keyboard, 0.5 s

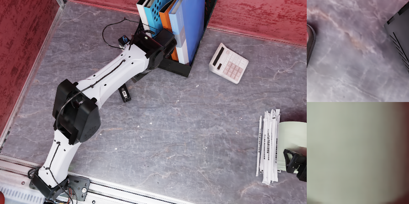R 481 645 15, 12 81 58, 97 1 -23, 96. L -55 684 344, -27 91 31, 75 0 66, 71. Camera 745, 1 96 29, 100 -1 0

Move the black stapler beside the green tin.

R> x20 L> a48 r8 s34 k7 e15 l5 x1
